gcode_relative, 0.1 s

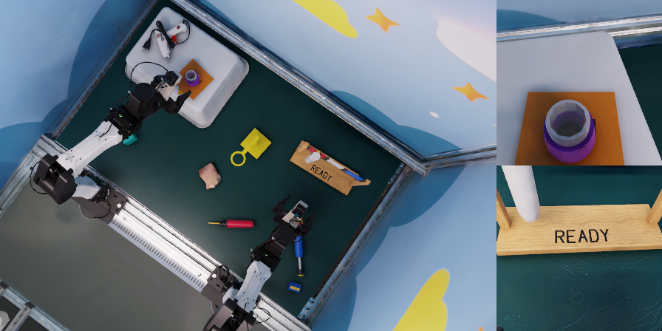R 380 -315 113, 87 -3 -49, -1 -100 5, 92. L 470 243 206, 84 -15 -53, -17 -99 1, 71. Camera 313 -144 1471, 6 4 -100, 58 -81 0

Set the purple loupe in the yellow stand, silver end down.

T2 G91 G1 X3.1 Y1.0 Z-1.0 A0.0 B0.0 C0.0 S70.3
